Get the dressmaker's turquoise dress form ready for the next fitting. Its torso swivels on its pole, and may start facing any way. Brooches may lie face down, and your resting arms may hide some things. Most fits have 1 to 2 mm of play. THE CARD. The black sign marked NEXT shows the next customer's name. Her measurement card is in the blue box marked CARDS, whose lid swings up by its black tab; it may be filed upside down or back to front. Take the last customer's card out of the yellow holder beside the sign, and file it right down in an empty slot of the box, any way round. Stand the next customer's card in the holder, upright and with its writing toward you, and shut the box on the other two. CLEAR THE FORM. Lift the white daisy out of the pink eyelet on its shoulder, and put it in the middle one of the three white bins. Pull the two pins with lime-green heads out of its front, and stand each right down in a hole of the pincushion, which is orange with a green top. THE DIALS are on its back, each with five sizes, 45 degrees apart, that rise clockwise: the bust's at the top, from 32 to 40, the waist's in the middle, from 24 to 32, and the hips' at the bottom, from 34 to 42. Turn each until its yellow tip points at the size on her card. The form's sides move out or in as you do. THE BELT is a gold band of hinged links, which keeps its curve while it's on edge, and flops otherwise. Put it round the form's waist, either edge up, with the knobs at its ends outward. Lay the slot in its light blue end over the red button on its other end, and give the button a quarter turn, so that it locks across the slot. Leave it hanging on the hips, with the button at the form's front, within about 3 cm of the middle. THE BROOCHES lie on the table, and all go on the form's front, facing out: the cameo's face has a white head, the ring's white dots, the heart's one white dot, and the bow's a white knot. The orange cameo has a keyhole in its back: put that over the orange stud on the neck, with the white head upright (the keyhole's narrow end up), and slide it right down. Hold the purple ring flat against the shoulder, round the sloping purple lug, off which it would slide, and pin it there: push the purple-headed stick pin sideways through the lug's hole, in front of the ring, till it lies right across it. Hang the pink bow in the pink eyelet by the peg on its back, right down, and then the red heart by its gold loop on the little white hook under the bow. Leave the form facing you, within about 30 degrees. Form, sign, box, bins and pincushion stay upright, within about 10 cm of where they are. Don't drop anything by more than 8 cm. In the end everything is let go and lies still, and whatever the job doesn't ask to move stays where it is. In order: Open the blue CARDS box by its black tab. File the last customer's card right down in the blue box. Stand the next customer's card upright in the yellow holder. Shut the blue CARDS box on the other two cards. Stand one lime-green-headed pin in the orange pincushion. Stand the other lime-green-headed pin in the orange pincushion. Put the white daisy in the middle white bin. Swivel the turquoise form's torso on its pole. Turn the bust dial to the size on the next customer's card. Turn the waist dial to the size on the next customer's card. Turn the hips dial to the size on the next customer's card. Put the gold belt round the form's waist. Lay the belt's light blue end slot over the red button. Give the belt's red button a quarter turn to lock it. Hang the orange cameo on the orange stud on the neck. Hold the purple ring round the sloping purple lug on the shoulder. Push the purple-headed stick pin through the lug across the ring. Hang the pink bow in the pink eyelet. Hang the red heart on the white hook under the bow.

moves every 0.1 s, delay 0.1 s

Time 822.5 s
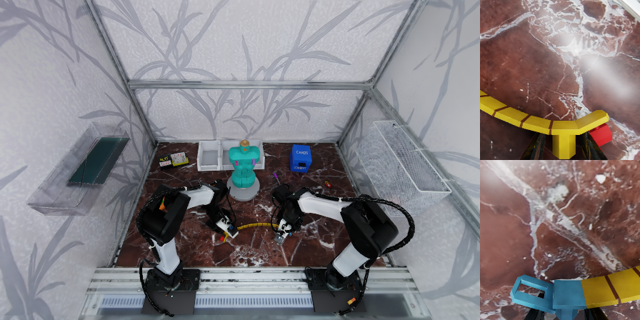C551 R555724335501600499418501557032 L488724327535587465430499428029

hold
R500500500500500500495 L500500500500500500495
R500500500500500500495 L500500500500500500495
R500500500500500500495 L500500500500500500495
R500500500500500500495 L500500500500500500495
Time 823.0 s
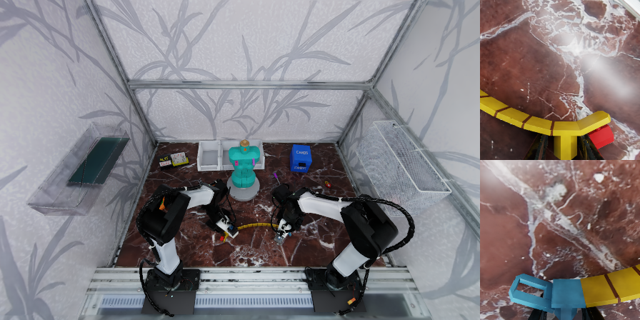C551 R555724335500600499418501557026 L488724327535587465430499428024

R500500500500500500495 L500500500500500500495
R500500500500500500495 L500500500500500500495
R500500500500500500495 L500500500500500500495
R500500500499500500495 L500500500500500500495
R499500500499500500495 L500500500500500500495
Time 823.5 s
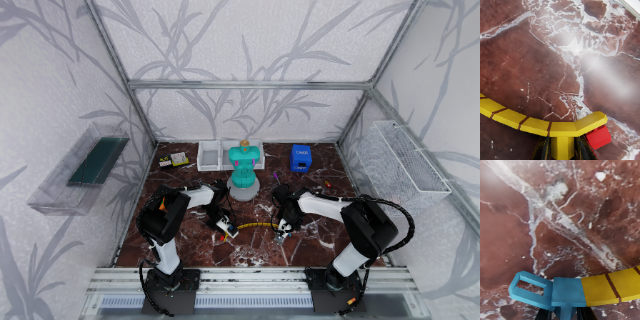C551 R555724335501600500418501557018 L488724327535587465430499428018

R499500500499500500495 L500500500500500500495
R498500500500500500495 L500500500500500500508
R499500500500500501508
hold
hold
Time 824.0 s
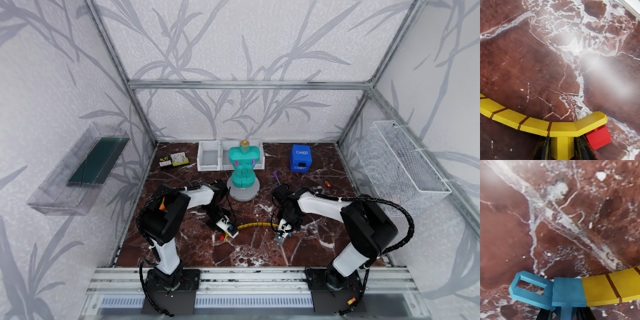C551 R555724335501600499418501557017 L488724327535587465430499428018

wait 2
R499483500 L500484500
R499467500 L500467500
R498451502496504503500 L499451503499496498500
R497441503494509505500 L497441505498491496500
R495444501490513509500 L496444505496487494500
R495451496487516511500 L496449504493484492500
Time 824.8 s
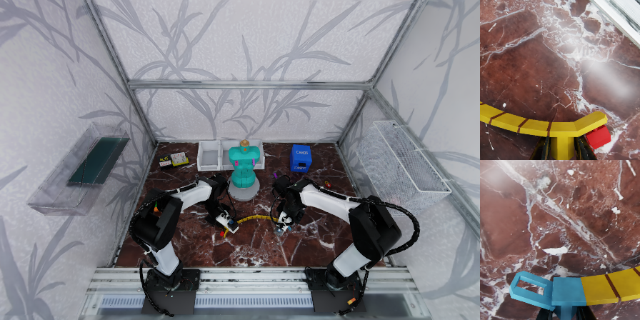C551 R553710340497600497421499561017 L487711330538587468434501425018

R495458491484518512500 L498454503492483491500
R493461491484519512500 L500456502492483490500
R491463493484519513500 L501456503493482489500
R490466494484519514500 L501456504493482488500
R489467495484520515500 L503455505495482487500
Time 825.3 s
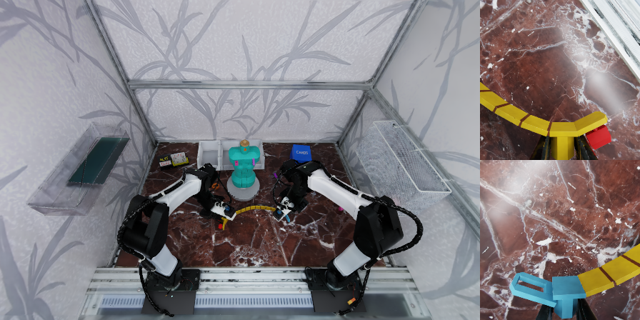C551 R551696342481597486436498576018 L485699333550582471452498412018

R488466495485520516500 L504454507496482486500
R486465495486520517500 L504454507497482485500
R485465496486519518500 L505453509498482484500
R484464497487519519500 L506453509498482484500
R484463498488520519500 L506453510499483484500
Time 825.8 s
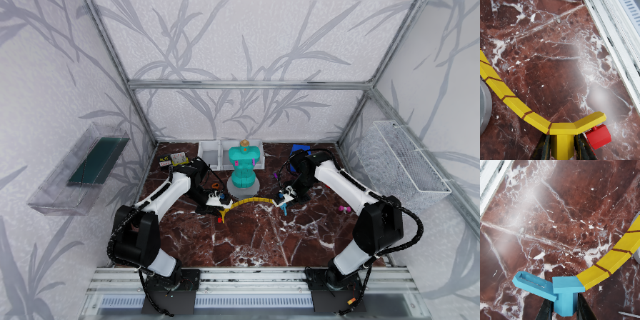C551 R548686344461590481455499589018 L484688336562575480473497404018

R483463499489520520500 L506452510500483484500
R483461499490520520500 L505452511501483484500
R484458500492520521500 L505451511503483483500
R484454502495520521500 L506449513504483483500
R484451504497520522500 L506449515505483483500
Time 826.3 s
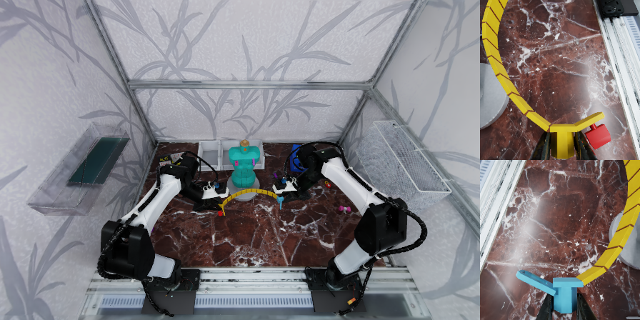C551 R543677345440578484477503597018 L484677338573568493495495400018

R483451505498519522500 L505449515505483483500
R484452506499519523500 L504448516506483483500
R484453506499518523500 L504446516506483482500
R485453508500518523500 L505443515507484482500
R485451509501518523500 L505441515508485482500
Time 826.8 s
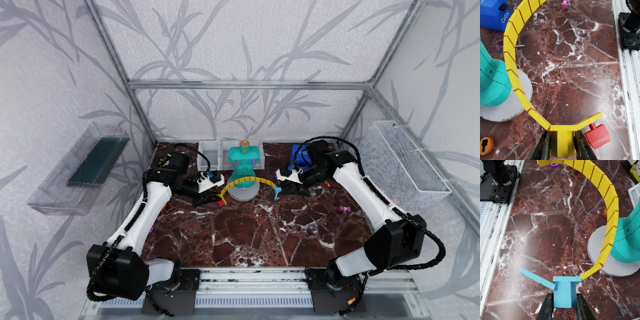C551 R539662347422563499500502600018 L483665343579560512518496402018

R487445512501516523500 L504434516509487481500
R489437514502515523500 L503428517510488481500
R491432516503510521500 L502422518511492482500
R494429515504506518500 L503420516511497483500
R496434521504503515500 L502426522512500485500
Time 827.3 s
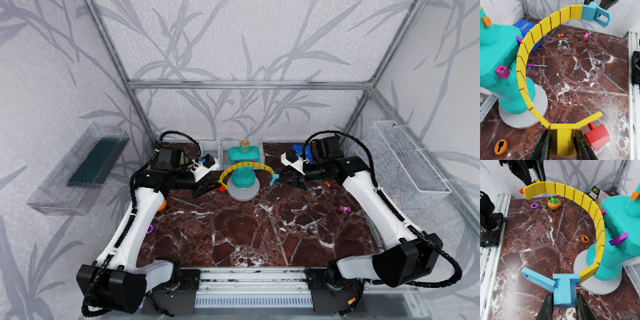C551 R535645353411544514517502599017 L483647349583548528534496406018

R496446527502501512500 L501438529510502487500
R496468536499500508500 L500457536508503490500
R496481540498500506500 L499468540507503492500
R497488526498500504500 L500474527508503493500
R497490525500500503500 L499476527509503494500
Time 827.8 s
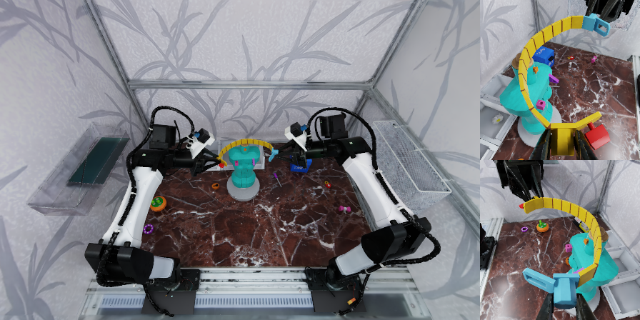C551 R533634368408537516518502598017 L483637364586541530535493407018

R497488528501499503500 L499475530510504495500
R498487526502499503500 L499474529511504496500
R498495530 L499482531510504496500
R497500530 L498488531509504496500
R497497528 L497486529510503497500
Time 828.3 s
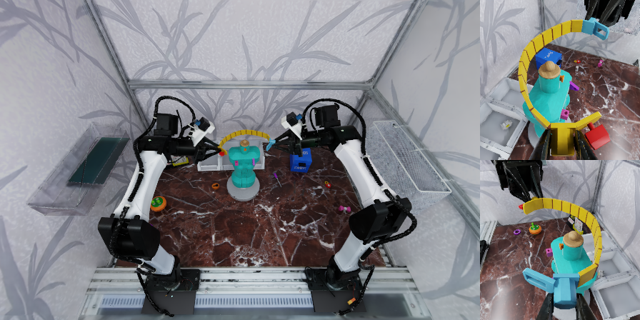C551 R532634379408536516519503598017 L483637375587540529535492407018

R497503529502499502500 L497492532510503497500
R498507529502499502500 L497496532511503497500
R498507527503499502500 L498495531512503497500
R498512529504499502500 L497500532512503497500
R498515529504499502500 L497503533513503497500
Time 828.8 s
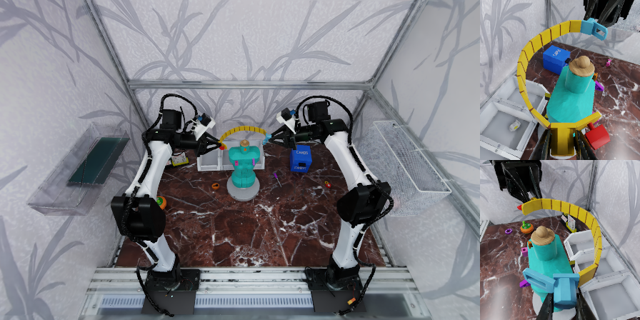C551 R531642393408537515519506598017 L482645388587540528535489407018

R498513529505499503500 L497501532514503497500
R497519525506499503500 L497507528514503497500
R498523520506499504500 L497511524514503496500
R498524517506499504500 L497512520514503496500
R499530513505499504500 L498519516513503495500
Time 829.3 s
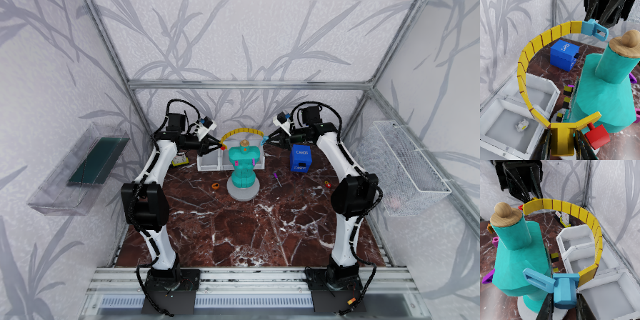C551 R531654401408536515518506598017 L481657397587540529535490407018

R499533511505499505500 L498522513513503495500
R499532508505499505500 L498521510513503494500
R500530507505500505500 L499520509514503494500
R500528507506500505500 L499518509514503493500
R500526506506500506500 L499515508514503494500
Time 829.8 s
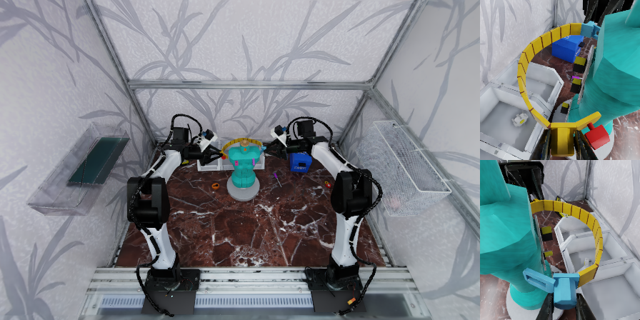C551 R530672403407534515518506598017 L481674398588538529535491407018

R500527504505500506500 L499516507514503493500
R500526503505500506500 L499514506514503494500
R500524503504500506500 L499512505513503494500
R500516503504500505500 L499503506513503494500
R500510500504499505500 L499497502513503494500
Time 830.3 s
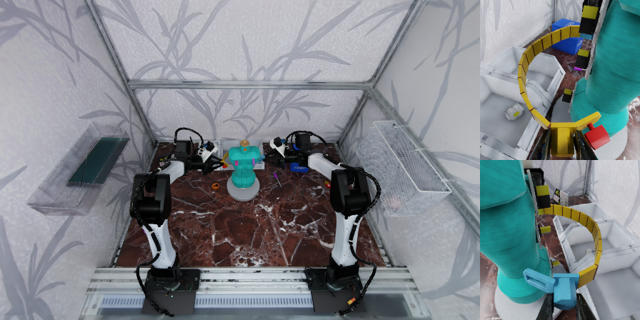C551 R530685402406530516518504598017 L481689398589534530535491407018

R500506497504499505500 L499493499512503494500
R500506495503499504500 L500492497512503495500
R500504495502499504500 L500491498511503495500
R500502496502500504500 L500489499511503495500
R500501496502500504500 L500488499511503495500
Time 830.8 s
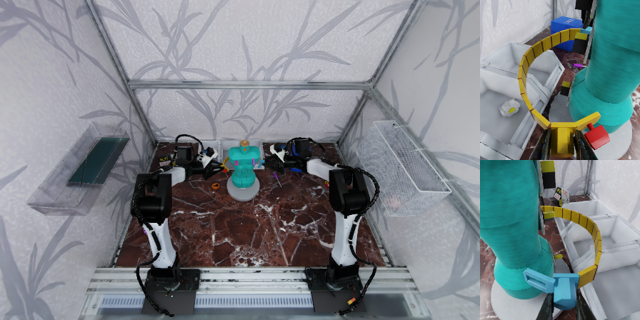C551 R530690400405528516518503598017 L481693396590531531535493407018

R500501495502500504500 L500489498510503495500
R500500496502500503500 L500489498510503495500
R500498497502499503500 L500488499510503496500
R500495498502499503500 L500486500509503496500
R500494499502499502500 L500485501509503497500
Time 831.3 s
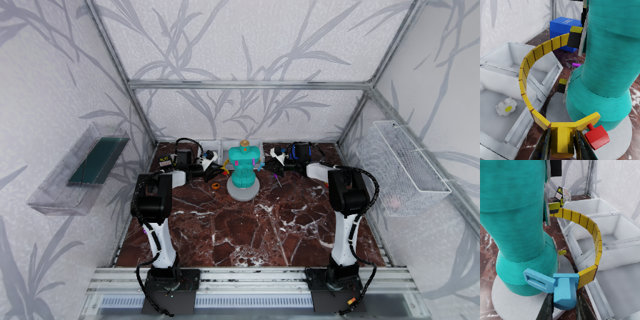C551 R531693399405526517518503598017 L482695394590529532535494406018

R500494499 L500486501508503497500
R500494499 L499486501508503497500
R500494499 L499486501508503497500
R500494499 L499486501508503497500
R500495499 L499487501507503497500
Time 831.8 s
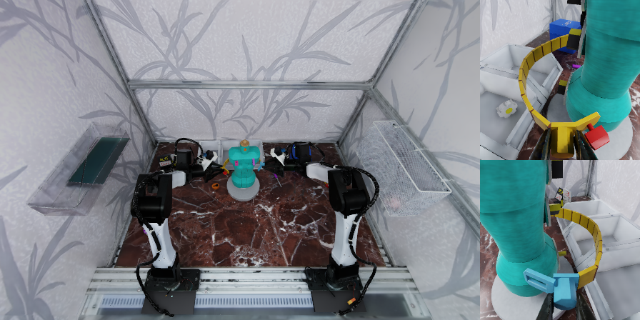C551 R530692398405525516517502598017 L482694394591528532534495406018

R500496499 L500489501506502498500
R500498500 L500492501505502499500
L501495501503501500500
L500497501
L500498502
